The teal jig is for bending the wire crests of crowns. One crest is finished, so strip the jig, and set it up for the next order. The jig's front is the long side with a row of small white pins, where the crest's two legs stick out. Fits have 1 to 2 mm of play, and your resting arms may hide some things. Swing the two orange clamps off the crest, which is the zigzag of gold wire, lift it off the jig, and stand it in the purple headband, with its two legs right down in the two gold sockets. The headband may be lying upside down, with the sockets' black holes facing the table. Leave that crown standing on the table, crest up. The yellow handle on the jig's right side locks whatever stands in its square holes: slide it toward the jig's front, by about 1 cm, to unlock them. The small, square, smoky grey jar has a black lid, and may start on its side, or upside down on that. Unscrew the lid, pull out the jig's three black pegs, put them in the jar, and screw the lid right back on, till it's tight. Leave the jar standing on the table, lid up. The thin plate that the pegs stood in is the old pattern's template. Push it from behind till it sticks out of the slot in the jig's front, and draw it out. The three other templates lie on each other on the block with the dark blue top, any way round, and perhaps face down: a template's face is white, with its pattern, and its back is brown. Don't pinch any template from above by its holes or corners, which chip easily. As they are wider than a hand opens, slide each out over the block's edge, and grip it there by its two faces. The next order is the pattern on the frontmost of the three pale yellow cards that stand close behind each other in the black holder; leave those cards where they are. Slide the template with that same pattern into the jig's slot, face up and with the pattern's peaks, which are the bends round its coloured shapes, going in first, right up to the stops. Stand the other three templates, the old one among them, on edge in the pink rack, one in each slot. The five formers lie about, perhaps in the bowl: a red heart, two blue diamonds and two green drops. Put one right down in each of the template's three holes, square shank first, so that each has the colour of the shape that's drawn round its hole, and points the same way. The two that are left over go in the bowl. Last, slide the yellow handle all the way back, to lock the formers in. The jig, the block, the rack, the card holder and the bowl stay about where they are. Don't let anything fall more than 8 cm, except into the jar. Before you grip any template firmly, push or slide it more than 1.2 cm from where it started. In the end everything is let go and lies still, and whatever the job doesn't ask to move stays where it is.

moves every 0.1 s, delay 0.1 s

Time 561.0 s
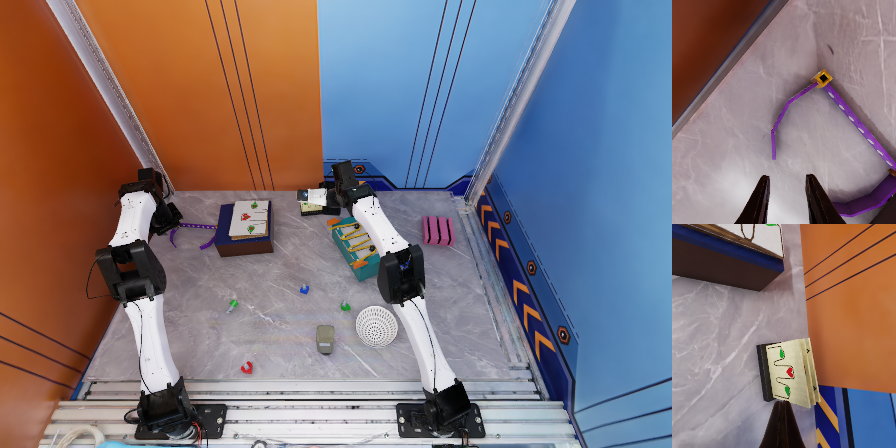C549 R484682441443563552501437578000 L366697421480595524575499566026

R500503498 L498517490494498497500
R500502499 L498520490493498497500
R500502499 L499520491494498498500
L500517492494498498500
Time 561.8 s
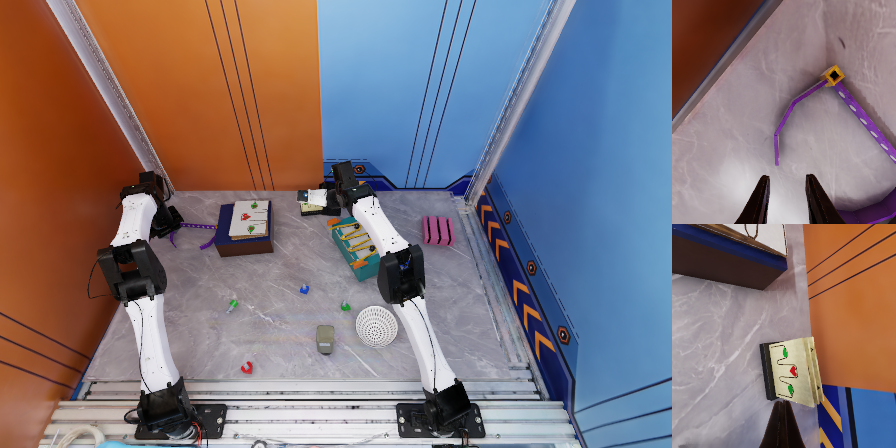C549 R484683440443564552501438578000 L366701420481596522575500567026

L500508492496499498500
L500508492496499498500
L500508493496499499500
L501506494497499499500
L501504496
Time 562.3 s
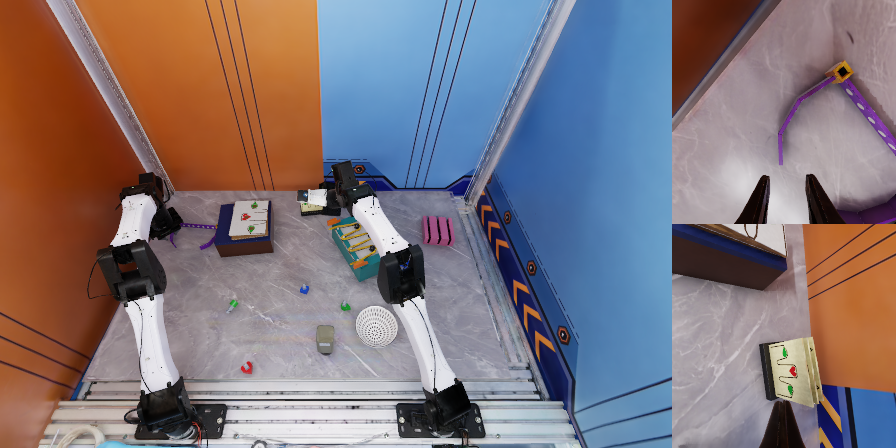C549 R484682440443564552501438578000 L366702419482597519574500567026

L501501498
hold
hold
hold
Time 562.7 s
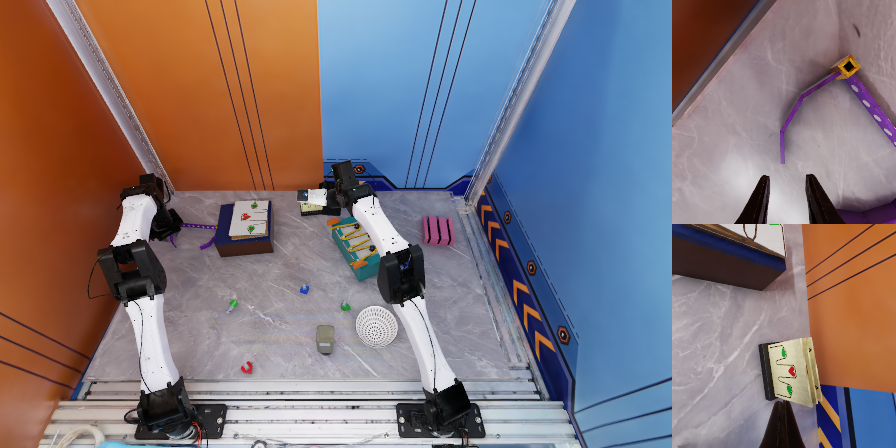C549 R484682440443564552501438578000 L366703418482597518574501568026

hold
L497508503
L495515505501500500500
L494517506
L493519506
L494516506
L495513506
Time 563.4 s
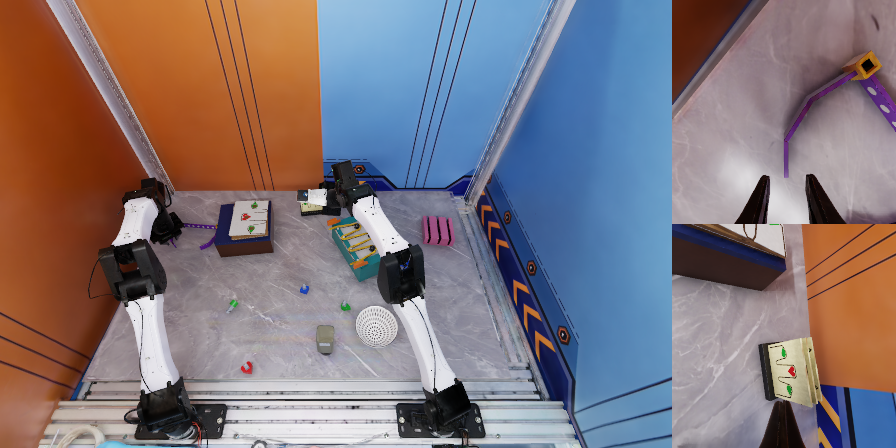C549 R484682440443564552501438578000 L364708418483597517573501568026

L496510506
L496508507502501500500
L496508506
L497509506
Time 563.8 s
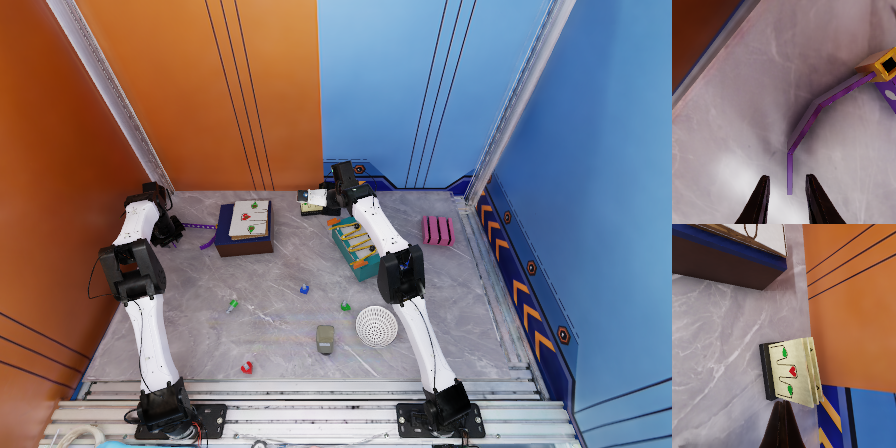C549 R484683440443564552501438578000 L364712418483597516573501568026

L497506506
L497503506
L498503505
L498502505
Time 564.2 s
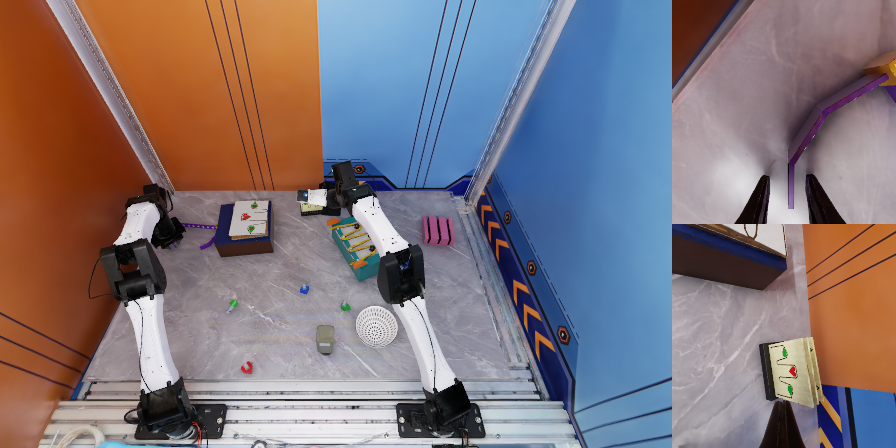C549 R484683440443564552501438578000 L364713418483597517573501569026

L498502504
L498502504
L499502503
L499501502
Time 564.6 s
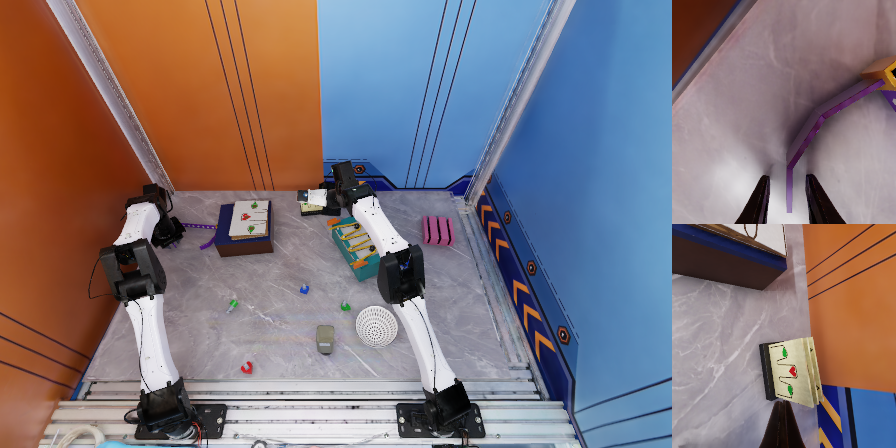C549 R484683440443564552501438578000 L363714419483597518573500568026

hold
hold
L500499501500500500492
L500499501500500500492
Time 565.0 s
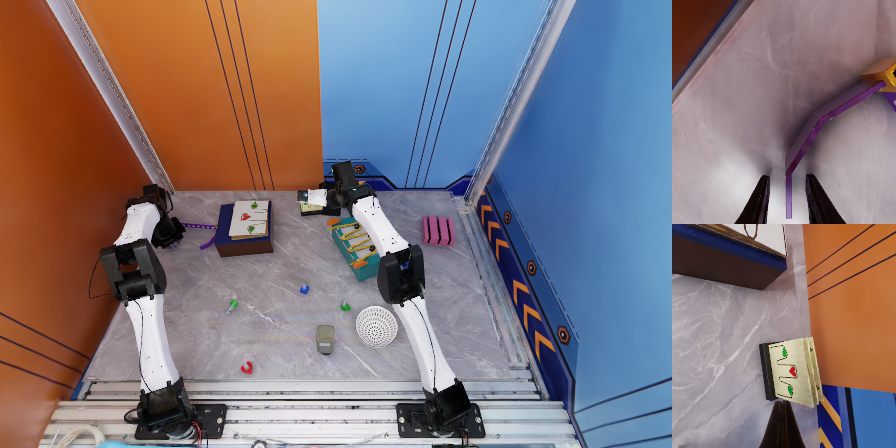C549 R484683440443564552501438578000 L363714419483597518574501568020

L500499501500500500486
L500497501500500500488
L500496501500500500491
L500496501500500500495
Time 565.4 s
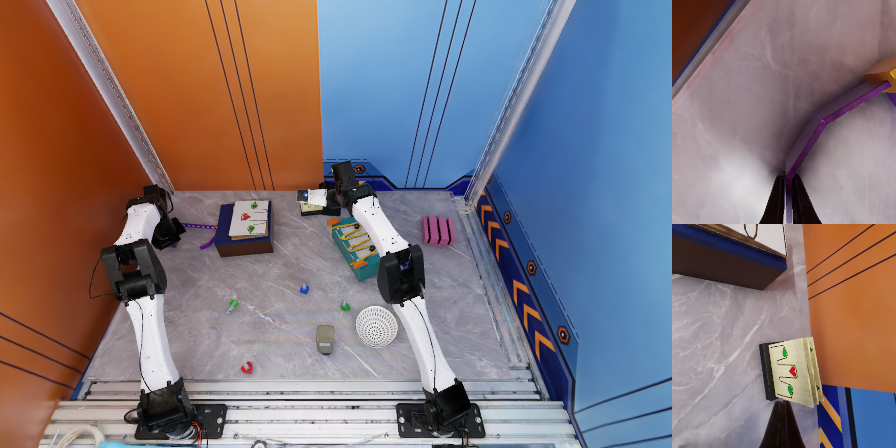C549 R484683440443564552501438578000 L363714419483597517574501568004

L500497500
L500497500
L500497500
L500498501
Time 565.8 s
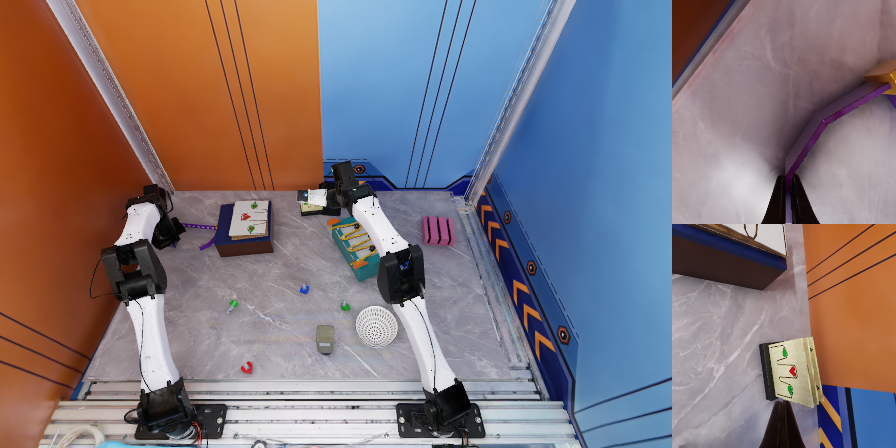C549 R484683440443564552501438578000 L363714419484597517574501568004

L500498501
L500498501
L500498501
L500498501
L500498501
L500498501
L500498501
L500498501
L500498501
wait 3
L500489499500501500497
L501480497499501500497
L500472499501502501497
L498470500503503502497
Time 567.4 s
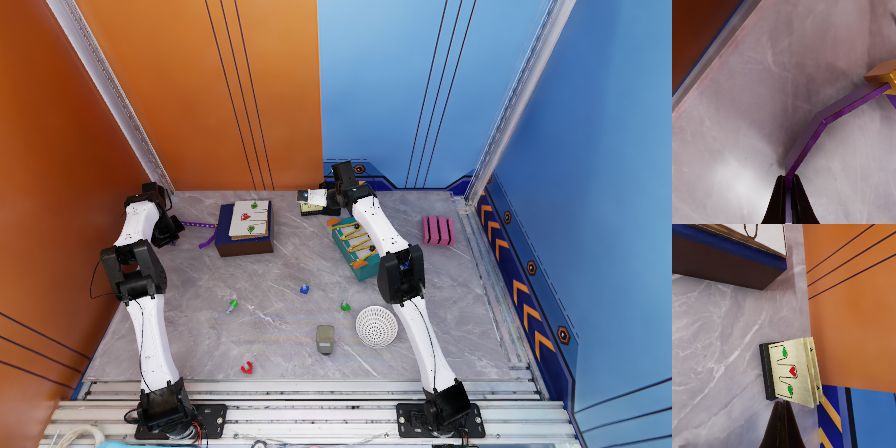C549 R484683440443564552501438578000 L363709420483597519574500568004

L500482492501505501497
L500485486500506501497
L500485481500507501497
L498483482502507501497
